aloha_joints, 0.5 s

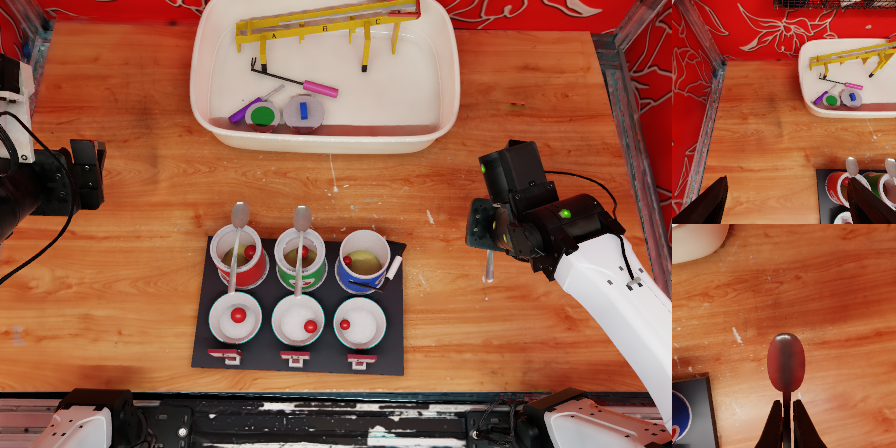R joints 21 77 58 -50 13 26, 289 -235 127, 41 -8 -91, -15 -99 2, 6. L joints 0 61 86 -64 -1 0, 275 303 347, 77 0 -64, -1 -100 -1, 81. Camera -12 18 860, 38 -3 -93, 1 -100 3
[-0.008, 1.070, 1.495, -1.119, -0.012, 0.005, 0.92, 0.366, 1.336, 1.014, -0.880, 0.222, 0.452, 0.07]

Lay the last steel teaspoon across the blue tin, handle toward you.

[-0.008, 1.070, 1.495, -1.119, -0.012, 0.005, 0.92, 0.631, 1.355, 1.140, -0.944, 0.322, 0.632, 0.00]
